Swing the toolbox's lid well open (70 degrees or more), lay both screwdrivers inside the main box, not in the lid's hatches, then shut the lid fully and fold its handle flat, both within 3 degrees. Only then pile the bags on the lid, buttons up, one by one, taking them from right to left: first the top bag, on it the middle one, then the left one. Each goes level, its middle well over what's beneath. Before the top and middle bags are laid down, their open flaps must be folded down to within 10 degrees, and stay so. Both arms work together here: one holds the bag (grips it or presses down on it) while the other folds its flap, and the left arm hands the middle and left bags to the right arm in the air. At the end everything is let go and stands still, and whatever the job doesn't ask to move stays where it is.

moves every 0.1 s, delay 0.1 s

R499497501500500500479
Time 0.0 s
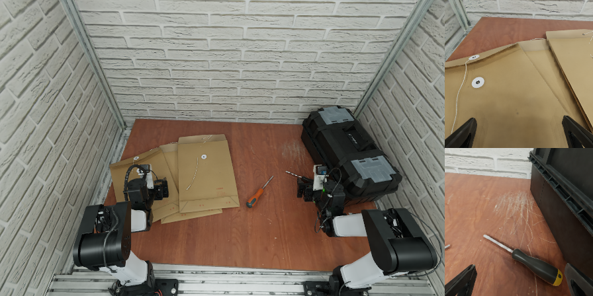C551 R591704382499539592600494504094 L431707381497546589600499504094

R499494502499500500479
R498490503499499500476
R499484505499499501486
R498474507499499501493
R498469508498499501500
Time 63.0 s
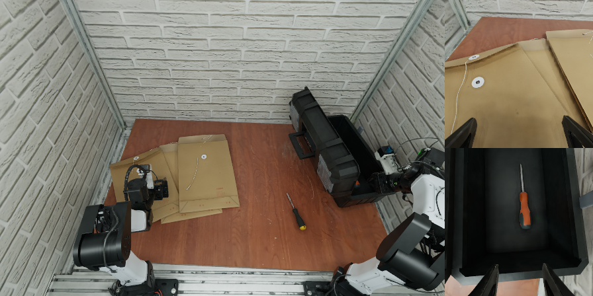C551 R638681365498584554599493514048 L431708381497546589600499504094

R498497460497500493500
R493499463497499493500
R486505461497498495500
R481509453496499496500
R486505463497499496500
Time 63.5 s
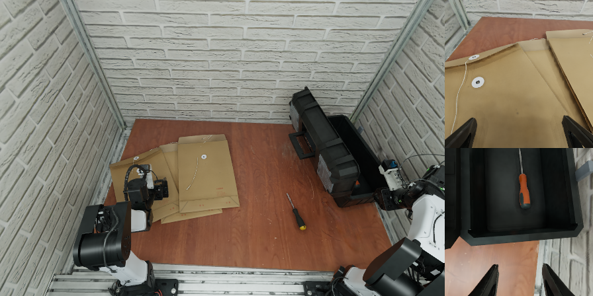C551 R637680350505584554598485513048 L431708381497546589600499504094

R480507469497498498500
R473513470497497500500
R466518465496497502500
R472513472497498502500
R470513477497497503500
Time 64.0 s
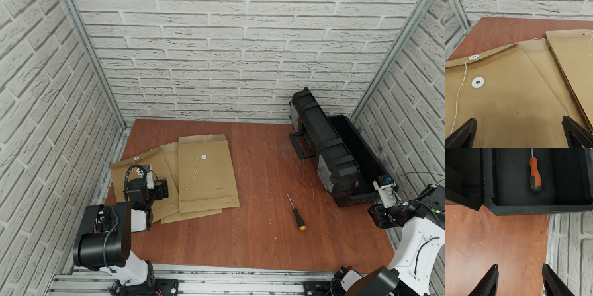C551 R629682338508583554598482513048 L431708381497546589600499504094

R465517479496497505500
R458521476496497507500
R465516480496497506500
R464516483496498507500
R461518485496498507500
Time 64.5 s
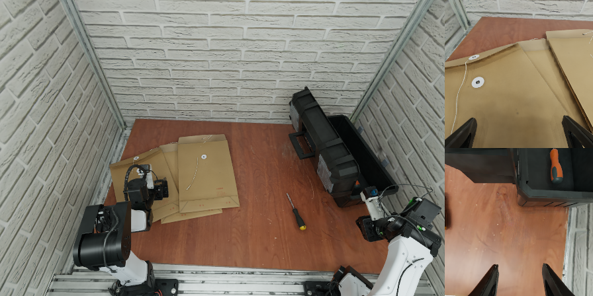C551 R618685331505584555597484516048 L431708381497546589600499504094

R460521485496499508500
R463521486495501507500
R467518488495502506500
R469519492494503506500
R473519494494505505500
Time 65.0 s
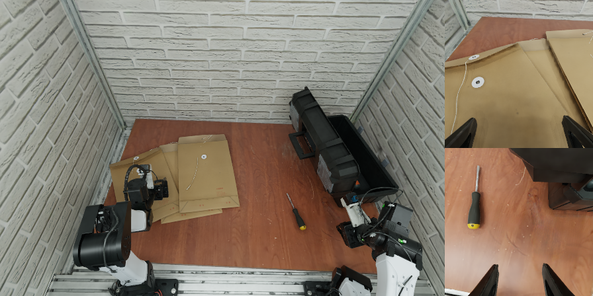C551 R601691329494584555596491525048 L431708381497546589600499504094

R476517498495506504500
R479514503497507502500
R478513512498507502500
R476513519499507502500
R478513527500508501500
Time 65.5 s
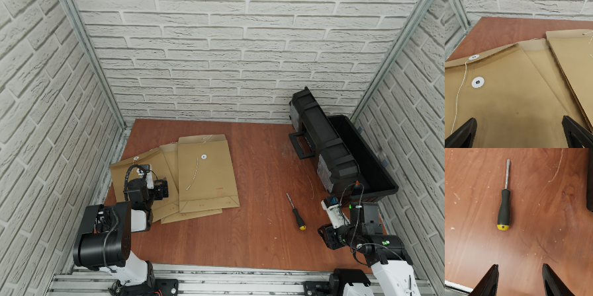C551 R587697329485586548595499530048 L431708381497546589600499504094

R482510531501508500500
R486506532503508500500
R490502528505507500500
R492497525506505500500
R494494523506503499500
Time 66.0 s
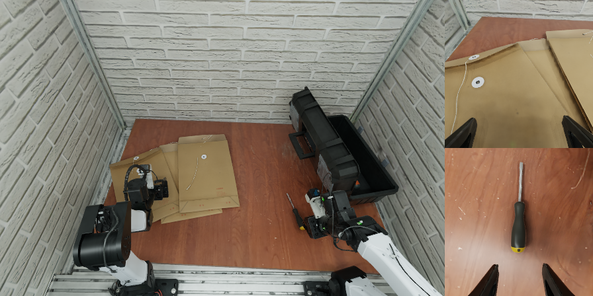C551 R579703337485589543596503527048 L431708381497546589600499504094

R496494521505502499500
R496493520505502499500
R496491518506501499500
R496492517506501499500
R496492516505501498500
